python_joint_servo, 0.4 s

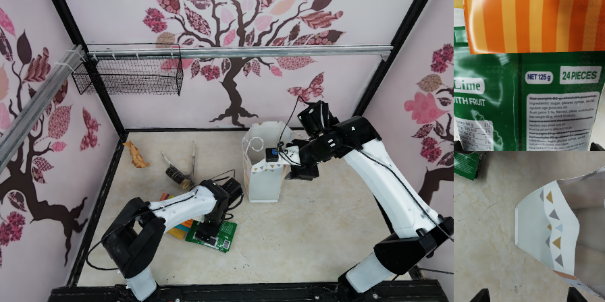R joints 27 92 110 -84 -11 -64, 291 -125 302, 27 35 -90, 96 -1 29, 59. L joints -46 99 65 -59 -4 -114, 212 112 59, 3 9 -100, 94 -35 0, 93. Camera -129 63 884, 64 -1 -76, -2 -100 0
right.servo_j([0.473, 1.607, 1.918, -1.468, -0.190, -1.120])
right.gripper.move(0.059)
left.servo_j([-0.799, 1.726, 1.138, -1.025, -0.073, -1.993])
left.gripper.move(0.093)

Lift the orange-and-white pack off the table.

right.servo_j([0.555, 1.234, 1.506, -1.175, -0.121, -1.333])
right.gripper.move(0.062)
left.servo_j([-0.733, 1.633, 1.281, -1.255, -0.062, -1.935])
left.gripper.move(0.094)
